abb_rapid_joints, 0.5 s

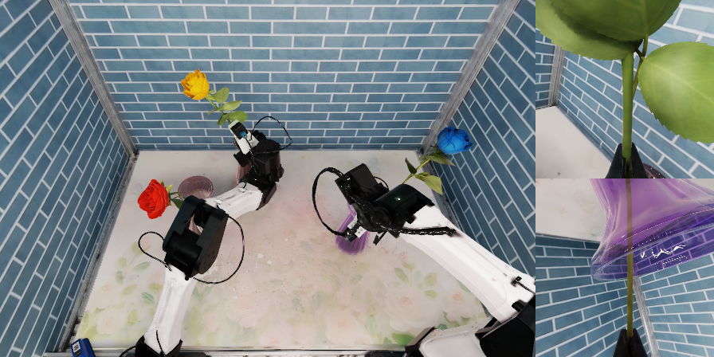R joints 34 82 78 -61 51 -105, 327 -243 270, 65 -49 -58, 71 67 23, 2. L joints -31 131 98 42 -67 -12, 567 142 271, 81 59 7, 53 -77 35, 2. Camera -119 58 893, 64 -1 -77, -1 -100 0
T_ROB_R: MoveAbsJ [34.2,81.6,78.0,-61.4,50.6,-104.6], vmax, fine, tool0;
T_ROB_R: g_MoveTo 2.0;
T_ROB_L: MoveAbsJ [-31.2,130.8,97.8,42.3,-67.3,-12.1], vmax, fine, tool0;
T_ROB_L: g_MoveTo 2.4;

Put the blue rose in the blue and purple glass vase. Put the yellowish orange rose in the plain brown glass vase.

T_ROB_R: MoveAbsJ [34.2,81.6,78.0,-61.2,50.6,-104.6], vmax, fine, tool0;
T_ROB_R: g_MoveTo 52.0;
T_ROB_L: g_MoveTo 52.2;
